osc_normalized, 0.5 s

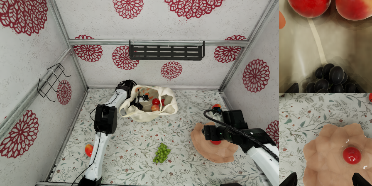R 260 -272 188, 55 5 -83, 9 -100 0, 76. L 547 113 29, 21 -47 -85, -98 -7 -21, 72. Camera -96 73 818, 70 3 -71, 4 -100 -1

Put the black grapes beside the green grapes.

[0.000, 0.000, 0.000, 0.000, 0.000, 0.000, -0.65, -0.135, -0.125, 0.271, 0.001, 0.005, -0.002, 0.34]
